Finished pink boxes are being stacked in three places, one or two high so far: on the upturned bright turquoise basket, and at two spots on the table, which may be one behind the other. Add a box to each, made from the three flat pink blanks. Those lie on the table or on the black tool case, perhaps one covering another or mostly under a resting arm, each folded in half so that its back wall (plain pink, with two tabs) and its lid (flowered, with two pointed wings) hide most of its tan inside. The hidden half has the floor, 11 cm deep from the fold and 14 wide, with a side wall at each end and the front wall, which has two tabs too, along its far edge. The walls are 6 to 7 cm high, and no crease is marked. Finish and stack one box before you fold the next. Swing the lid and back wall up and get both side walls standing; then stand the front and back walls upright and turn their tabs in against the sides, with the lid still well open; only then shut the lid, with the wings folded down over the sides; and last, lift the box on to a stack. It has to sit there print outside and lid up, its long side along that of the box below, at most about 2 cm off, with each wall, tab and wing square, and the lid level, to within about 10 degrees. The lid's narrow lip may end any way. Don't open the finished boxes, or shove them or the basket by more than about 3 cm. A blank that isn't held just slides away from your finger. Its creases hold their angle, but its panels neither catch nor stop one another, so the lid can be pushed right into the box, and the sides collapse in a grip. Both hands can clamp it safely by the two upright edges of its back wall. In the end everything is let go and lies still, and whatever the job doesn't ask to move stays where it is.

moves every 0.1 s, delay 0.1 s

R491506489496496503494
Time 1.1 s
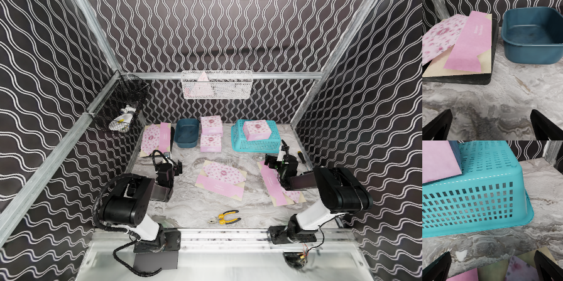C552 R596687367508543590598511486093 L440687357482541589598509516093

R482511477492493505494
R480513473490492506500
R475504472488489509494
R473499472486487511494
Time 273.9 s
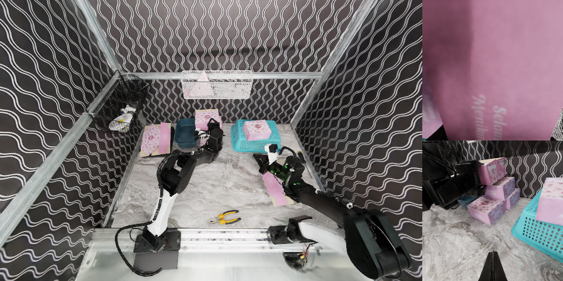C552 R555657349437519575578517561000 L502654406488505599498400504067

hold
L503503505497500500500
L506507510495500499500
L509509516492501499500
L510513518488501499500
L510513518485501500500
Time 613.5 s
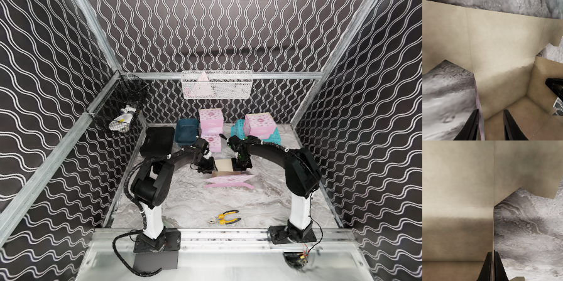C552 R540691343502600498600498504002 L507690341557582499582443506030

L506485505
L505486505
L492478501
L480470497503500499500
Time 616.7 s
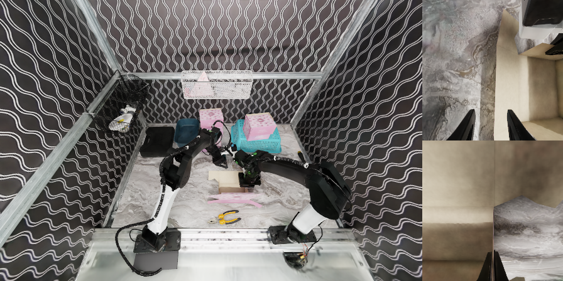C552 R546690319501600494600499499002 L522687349556578473502466406039

R500499500504501499499 L502502496494503499500
R501499500503501499499 L502502495494503499500
R501499500503500499499 L502499495495502498500
R501499501503500499499 L502497495496502498500
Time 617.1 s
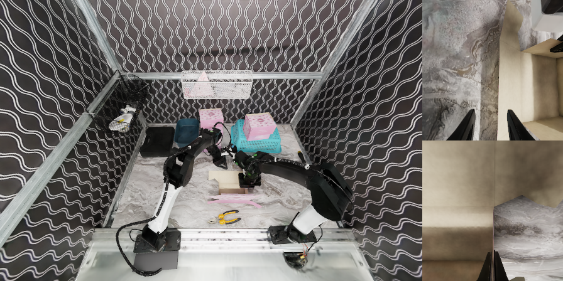C552 R546691319501600496600499498002 L522690349553578469502462408039

L502494495497502497500
R501498501 L503492496498501497500
R501498501 L503492497498501497500
L503493497498501497500
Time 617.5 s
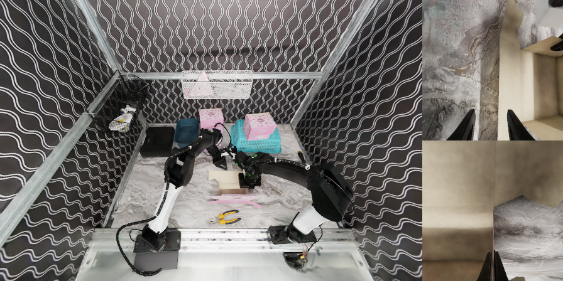C552 R546691319501600497600499498002 L522691348553578467502461408039

L503493497498501497500
L502495497498501497500
L501498498
hold
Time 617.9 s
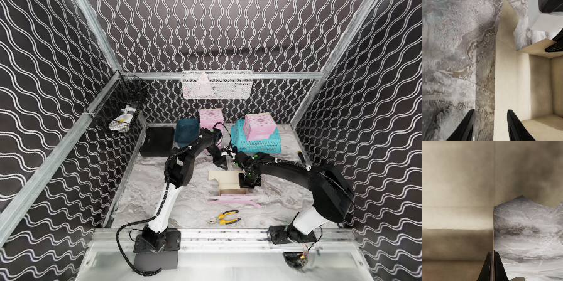C552 R547690319502600498600498498002 L523689347554577466500459409039

hold
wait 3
L500509496498501502500
L500517491495502504500
L500521491493502505500
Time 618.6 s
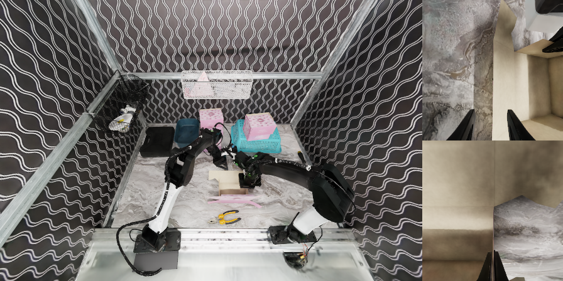C552 R547690319502600498600498498002 L523690347554576464499458409039

L502521492493503505500
L503515491496502504500
L502509489498502503500
L500504484
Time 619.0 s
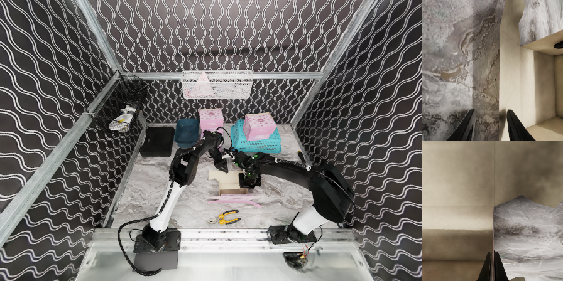C552 R547690319502600498600498498002 L524696345551575458499452412039

L500502481
L499492483
L498488484503500502500
L498482488504500502500
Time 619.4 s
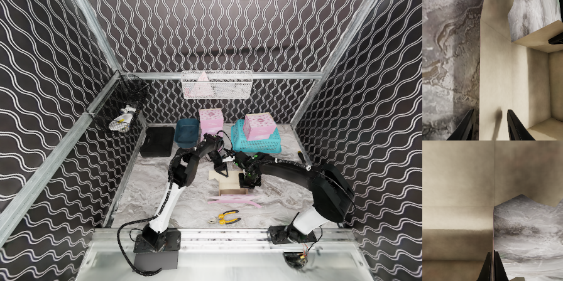C552 R547690319502600498600498498002 L524698339550574455498449414039

L497475490505499502500
L498470492505498501500
L498466492505498500500
L498471492504496497500
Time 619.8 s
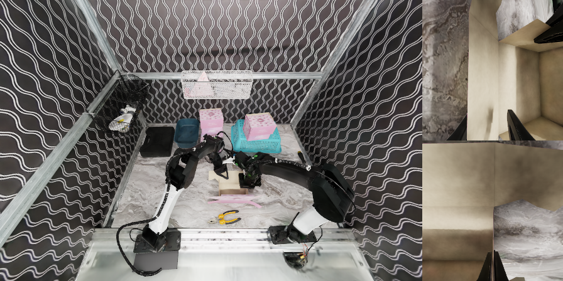C552 R547690319502600498600498498002 L523694335550574455498449414039

L498477491502495495500
L496480489501494493500
L497481491501494491500
L499481495503495492500
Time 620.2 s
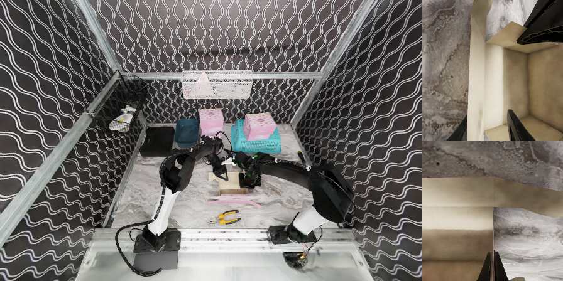C552 R547690319502600498600498498002 L522691330553572455498448415039

L499480499504495492500
L498481499504495493500
L497483498503495494500
L497484498503496495500
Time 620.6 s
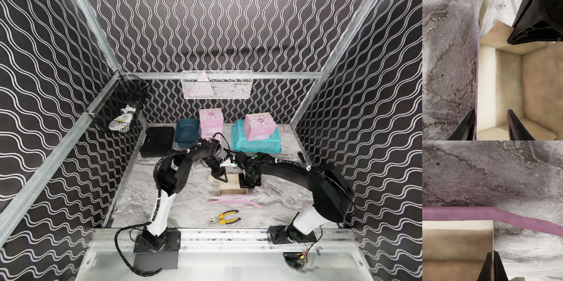C552 R547690319502600498600498498002 L521690328558569456498448415039

L497485498503496495500
L498486498503497496500
L497486498502497497500
L498486499503498497500
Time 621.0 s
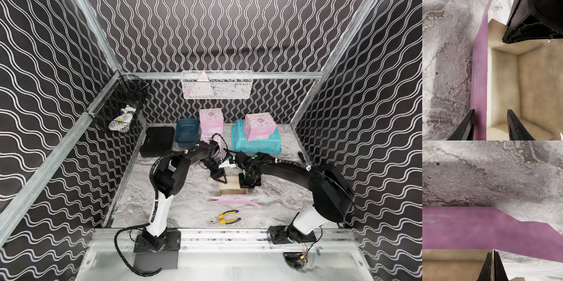C552 R547690319502600498600498498002 L520689326561567457498448415039

L498487499503498498500
L498487500503498498500
L498486501503497498500
L498486501503497498500
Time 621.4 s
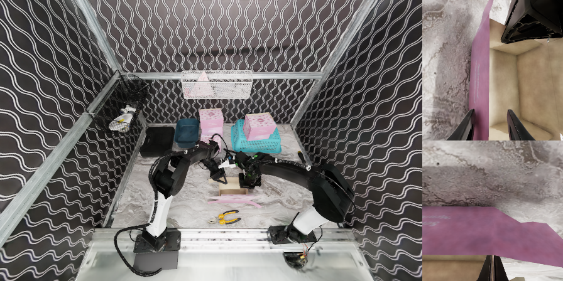C552 R547690319502600498600498498002 L520689326561567457498448415039

L498487501502498498500
L499488503502498498500
L500493503
L500498501
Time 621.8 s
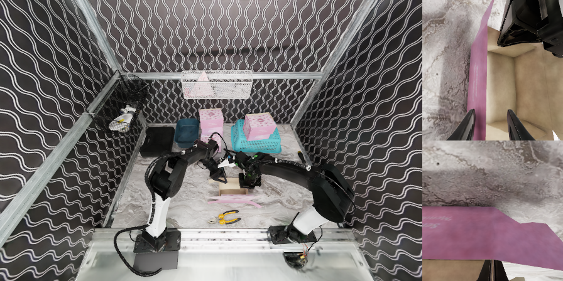C552 R547690319502600498600498498002 L520686326563566460498449414039

hold
hold
hold
hold
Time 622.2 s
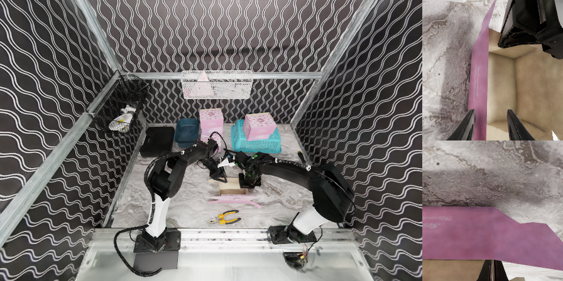C552 R547690319502600498600498498002 L520686326564566460499449414039

hold
L489491503
L478481507
L468472510
L476475509
L488484517501496499495
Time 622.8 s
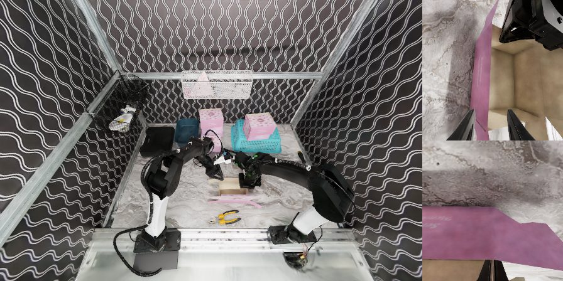C552 R547690319502600498600498498002 L514682329564566461501449414039

L499496526499490499495
L503501527499489499500
L500504530498484498493
L495508531498480498493
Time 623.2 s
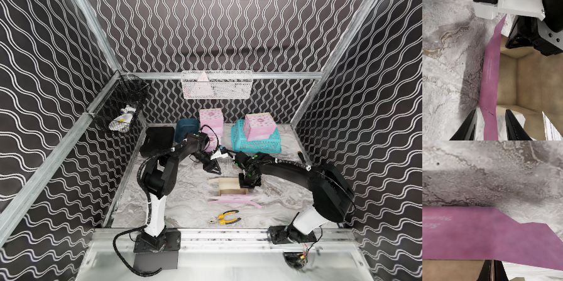C552 R547690319502600498600498498002 L512678335568565467507449414033

L490514525497476497489
L487515520498474497493
L486511517500474496489
L487509518502474495493
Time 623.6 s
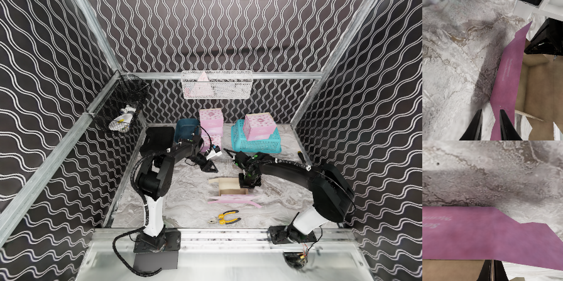C552 R547690319502600498600498498002 L507684338574564480527444422020

L488509516503473495491
L488509513503473495494
L490507508504473496489
L490505507505472497493
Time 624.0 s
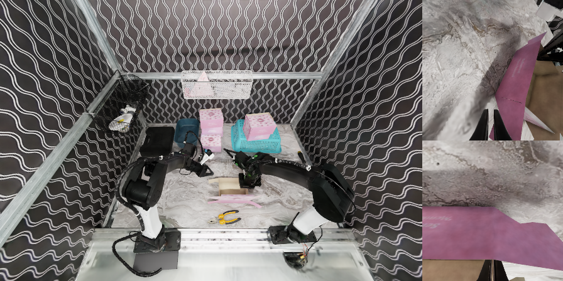C552 R547690319502600498600498498002 L502689336580561497543439433004

L493504498502479495500
L496503490500487493500
L500501494501494494500
L503499489496496493500
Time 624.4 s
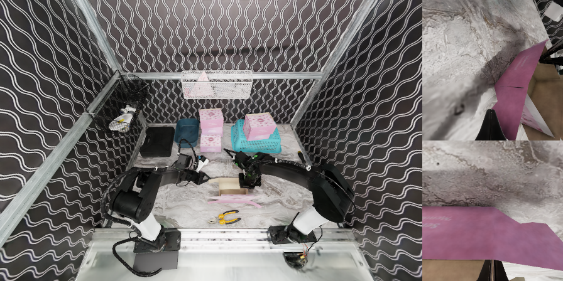C552 R547690319502600498600498498002 L499692328582557509552434446000

L506496484493497491500
L514495480488496490500
L522494480486496490500
L531493487485495491500
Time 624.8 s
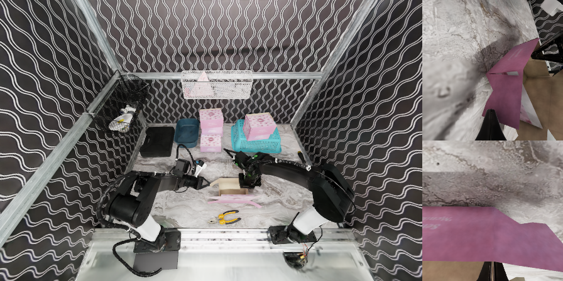C552 R547690319502600498600498498002 L500692322585552506549425455000

L535493492486494492500
L530494498489493493500
L523497502492493495500
L514503505495493497500
